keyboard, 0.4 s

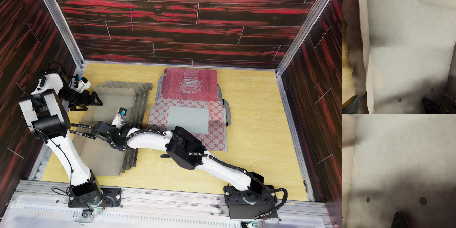R -282 865 478, -35 64 68, 86 52 -5, 0. L -378 811 565, 43 89 16, 90 -43 -2, 89. Camera 889, -1 84 54, 100 1 0

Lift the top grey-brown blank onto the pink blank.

L> r1
